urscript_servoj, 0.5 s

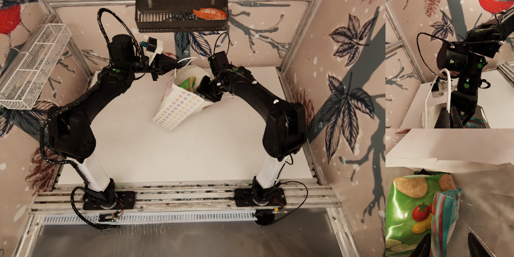R joints 24 100 87 -42 -14 47, 400 -83 192, 41 45 -79, -19 -81 -55, 45. L joints -18 101 88 9 70 19, 389 10 367, 4 -100 -4, -97 -3 -24, 4. Camera -182 -43 855, 52 0 -85, -2 -100 -2
servoj([0.4262, 1.7388, 1.5237, -0.7275, -0.2358, 0.8177]) # right
rq_move(130) # right
servoj([-0.3122, 1.7666, 1.5314, 0.1590, 1.2233, 0.3268]) # left
rq_move(243) # left

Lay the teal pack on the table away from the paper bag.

servoj([0.4358, 1.7558, 1.5166, -0.7189, -0.2324, 0.8304]) # right
rq_move(132) # right
rq_move(251) # left
